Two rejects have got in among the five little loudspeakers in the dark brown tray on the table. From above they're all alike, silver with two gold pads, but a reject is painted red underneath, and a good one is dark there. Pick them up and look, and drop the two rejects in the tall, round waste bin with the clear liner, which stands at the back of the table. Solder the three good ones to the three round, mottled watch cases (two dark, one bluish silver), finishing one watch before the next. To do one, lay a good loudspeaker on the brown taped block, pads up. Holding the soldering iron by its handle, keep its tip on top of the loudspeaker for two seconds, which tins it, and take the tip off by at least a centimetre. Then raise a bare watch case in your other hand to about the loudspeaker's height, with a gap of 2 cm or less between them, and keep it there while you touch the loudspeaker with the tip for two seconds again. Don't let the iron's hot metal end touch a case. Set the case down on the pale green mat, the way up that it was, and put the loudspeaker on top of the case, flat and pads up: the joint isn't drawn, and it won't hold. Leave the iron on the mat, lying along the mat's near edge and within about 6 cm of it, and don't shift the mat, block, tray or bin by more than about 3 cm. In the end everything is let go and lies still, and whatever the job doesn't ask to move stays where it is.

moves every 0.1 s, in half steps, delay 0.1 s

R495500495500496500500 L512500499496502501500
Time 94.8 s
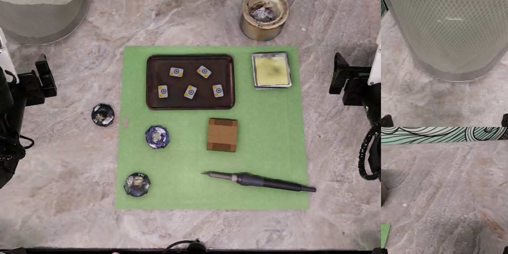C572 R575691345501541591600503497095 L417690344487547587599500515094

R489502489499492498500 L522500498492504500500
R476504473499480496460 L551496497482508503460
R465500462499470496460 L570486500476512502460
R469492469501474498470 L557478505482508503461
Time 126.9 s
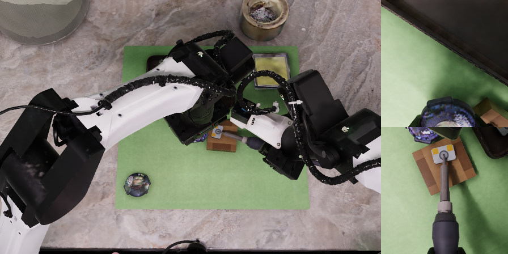C572 R528698303465592520549499587018 L499709315499600500583501556044

R505502495
R503502495
R502502493
R503502495
R503504495
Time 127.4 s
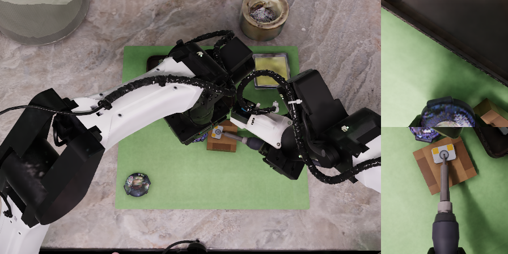C572 R528698303465592520549500587018 L499709315498600500583501556043

R503504497
R503504497
R501502498
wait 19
R498494507505500503490
R495488512509500504490
R493476512512500507490
R493466512515500508490
R498452515512504513490 L494494500
R497436521508508521490 L485490500501500498490
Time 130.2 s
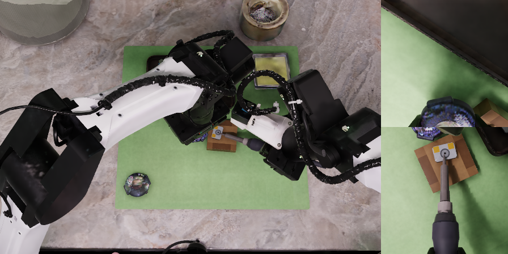C572 R528697302466592519549500587018 L499709315498600500583501556043

R514434544503514532490 L468486480503500495490
R526434566499516542490 L454484459504502493490
R515444556503510534490 L460486465505500495490
R513454555501504535490 L471494468506500492490
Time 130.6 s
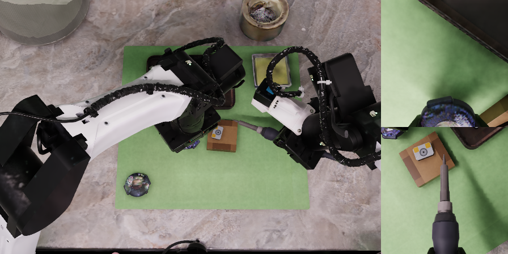C572 R535692307460590519559509580018 L493708310499600500583501556043

R513460555498502540490 L475510467508500490490
R513462555502504537490 L474516464505500495490
R523460562504506536490 L481518474499500498490
R521456563503504541490 L494522487498500501490
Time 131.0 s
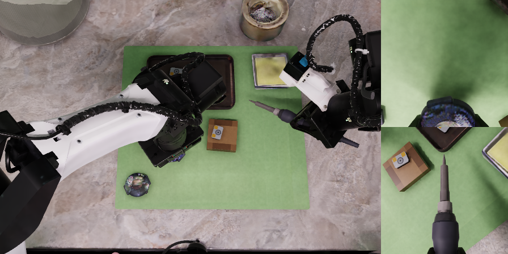C572 R542691314451586516564523573018 L487708305500600502583499556043

R513456557505502536490 L495524489
R524458560505506536490 L490530484495500505490
R520458553503506534490 L490530484493500506490
R516460552504504532490 L490530484493498506490
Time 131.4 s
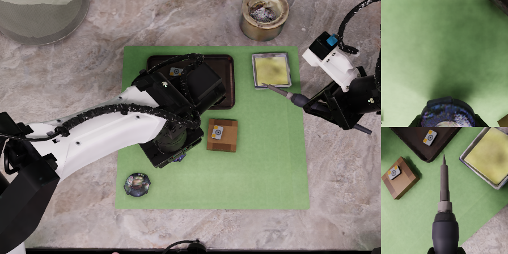C572 R548690321440579514565537567018 L488709305501600503583497555043

R517462549506506529490 L488528487493498506490
R511462541507502527490 L490526486495498505490
R510464539507502525490 L490524486495498503490
R507466535510502520490 L490524486495498503490
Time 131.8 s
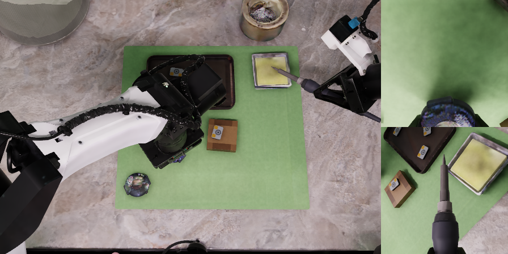C572 R553689327433573514564547561018 L488710305501600502583498555043

R506468529509502518490 L490524486495498503490
R503468526511502518490 L493518489495498503490
R504468530510502516490 L497512495
R504470530510502516490 L501504498
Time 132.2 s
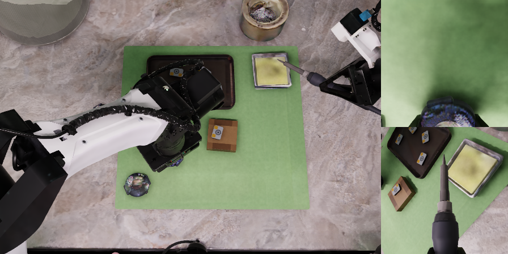C572 R555688329430570514563552558018 L486712304499600500583501556043

R501470529512500513490
R501470527512500513490
R503470526512500513490
R502472524513500511490
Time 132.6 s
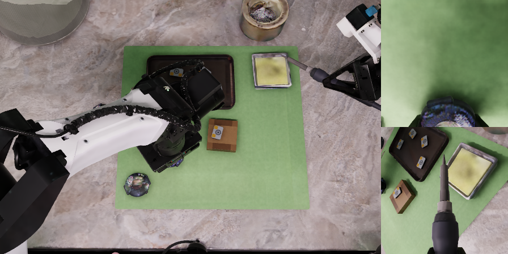C572 R556688331428568514562554556018 L487713304499600500583501556043

R499472521513500511490
R494474518515500508490
R494474518515500508490
R494474518515500508490
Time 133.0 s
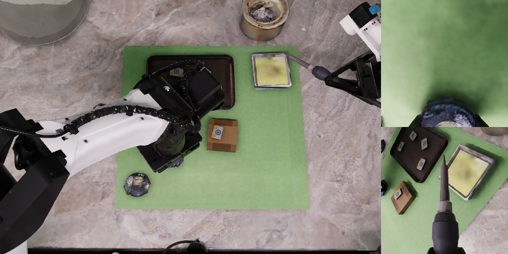C572 R557687331427567514562556556018 L487713304499600500583501556043

R494474518515500508490
R496476518514500507490
R500480515511500503490
R501484512509500502490
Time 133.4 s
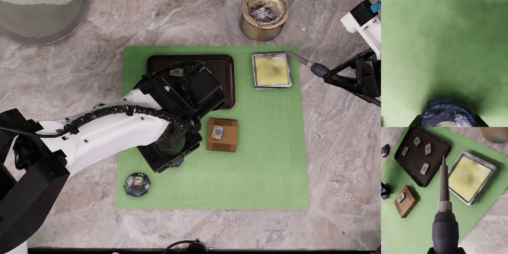C572 R556686332425564516560556557018 L487713304499600500583501556043

R502488506506498500490
R501492502
R500496500
hold
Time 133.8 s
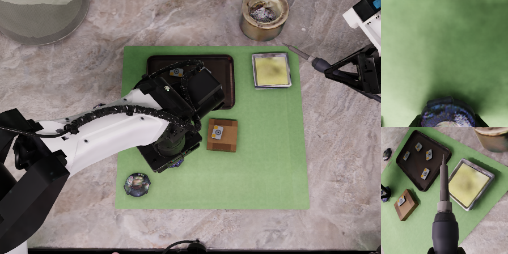C572 R556685334424563518559555559018 L487713304499600500583501556043

hold
hold
hold
hold
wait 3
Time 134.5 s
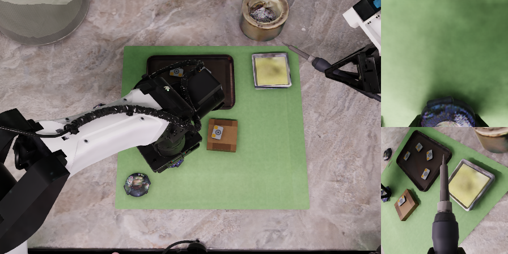C572 R556684334424563518559555559018 L487713303499600500583501556043

hold
hold
L500500500500502500518
L500500500500502500518
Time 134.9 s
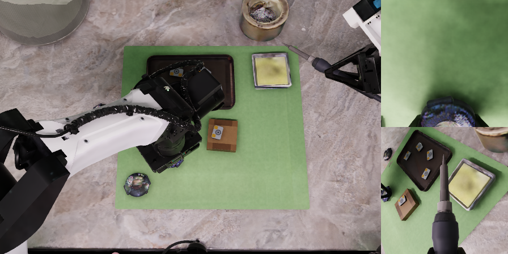C572 R556684334424563518559555559018 L487713303499600500583501556043

L500500500500502500512
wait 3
L503486503503500497500
L506472507508500492500
L511452511511500487500
L516432514516500483500
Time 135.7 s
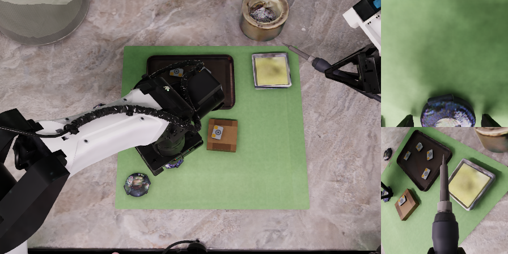C572 R556684334424563518559555559018 L487712303499600500583501556060

L518430514515512486500
L518438514510524491500
L529456517507538496476
L539468521506546498476
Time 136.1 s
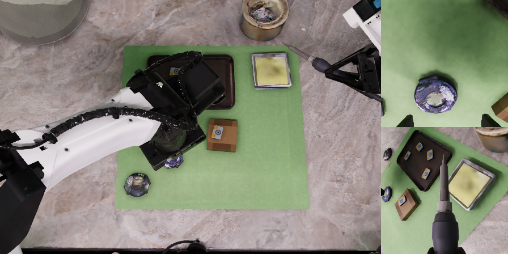C572 R556684334424563518559555559018 L489704305505600505586494551054

L547482521504552501487
L547496521501556504500
L544498519500558506500
L545496521502558506500
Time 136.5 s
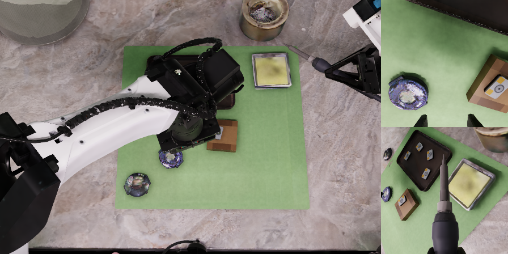C572 R556684334424563518559555559018 L496702308506600505595493532036

L546494519501558504500
L544496517501558504500
L540502518501556504500
L538508517501554504500
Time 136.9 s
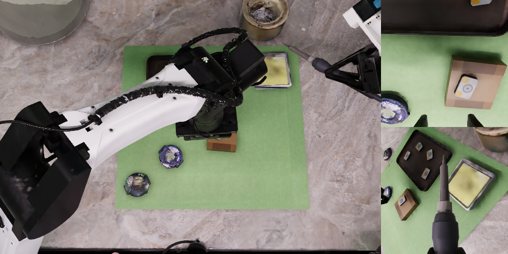C572 R556684334424563518559555559018 L505702312504600504600496501036

L528516511501548504500
L523520508501544504500
L512522505501532504500
L508520506501520502500
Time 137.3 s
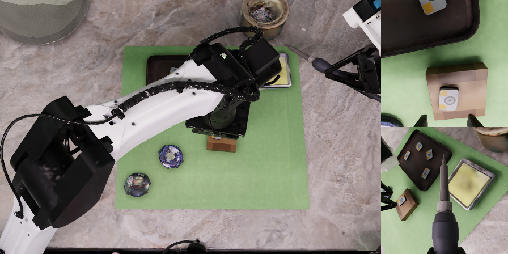C572 R556684334424563518559555559018 L509705313502600502598498478036

L506516507501512502500
L506514507501506502500
L506512507
L504512507500502500500
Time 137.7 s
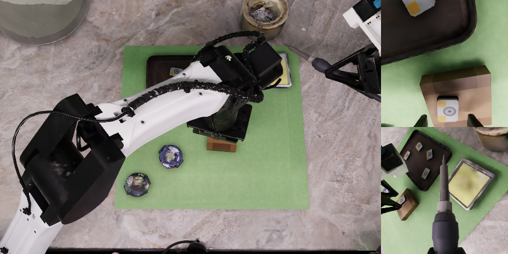C572 R556684334424563518559555559018 L509708313500600500596500472036

L503512505500502500500
L504510507
L504506507
L506502509
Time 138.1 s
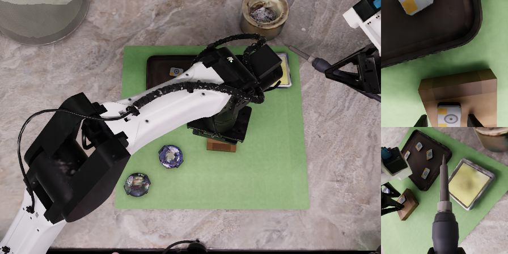C572 R556684334424563518559555559018 L508710312499600499596501472036

L506502507
L506502507
L506502509
L506502507
L506502507
L505502505
L505502505
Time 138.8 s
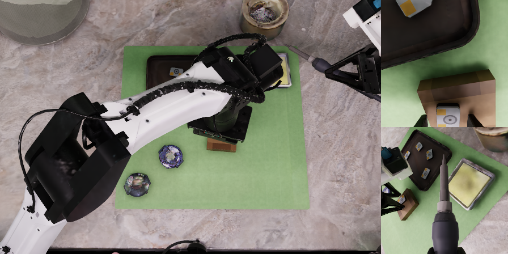C572 R556684334424563518559555559018 L509710313499600499596501471036

L503502503
hold
hold
L500502500500500500474
L500502500500500500474
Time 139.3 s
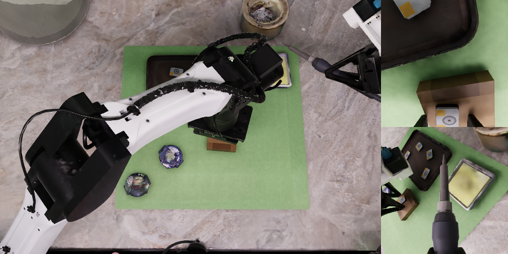C572 R556684334424563518559555559018 L509710313499600499596500471030

L498500501501500502486
L496502499501500502494
L496502499501500502494
L496502499501500502494
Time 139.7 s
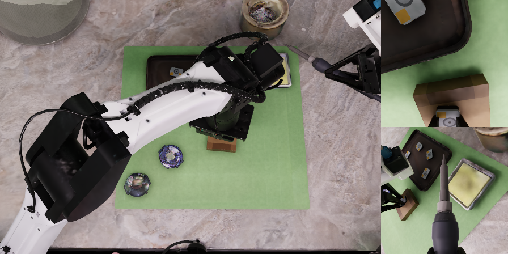C572 R556684334424563518559555559018 L510710313500600500596500471017

L498488501502500499504
L501474502503500497500
L503454505508500492500
L508434508511500489500
L489426499510490489500
L471418491510480489500
L444432476506470492500
L429452467504462493500
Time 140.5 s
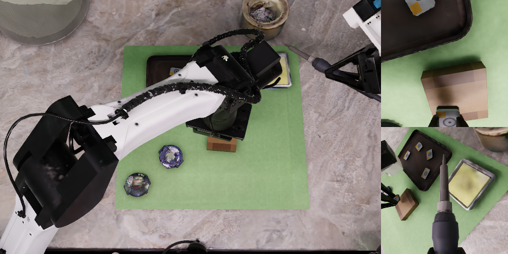C572 R556684334424563518559555559018 L509706313502600502596498473017

L433468474505464495500
L435480482504460493500
L443482486506462492500
L454482490506468492500
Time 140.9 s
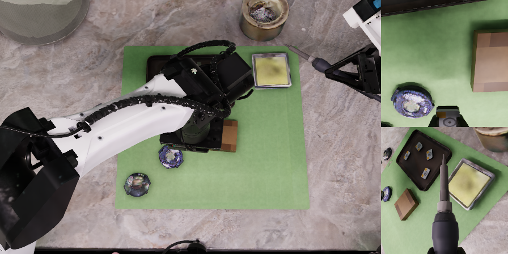C572 R556684334424563518559555559018 L496704306500600501599500489017

L467488492506470492500
L476494496508474492500
L478502496506476492500
L484494500506480492500
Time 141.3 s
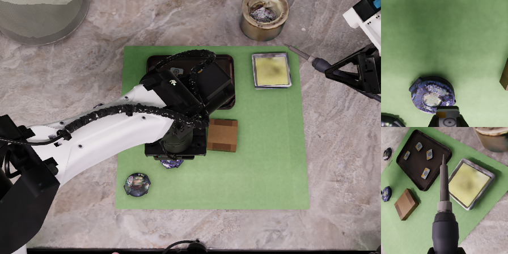C572 R556684334424563518559555559018 L490706303500600501600500501017

L491490506507486494500
L498490507505490495500
L495492505503492497500
L492498502500492500500
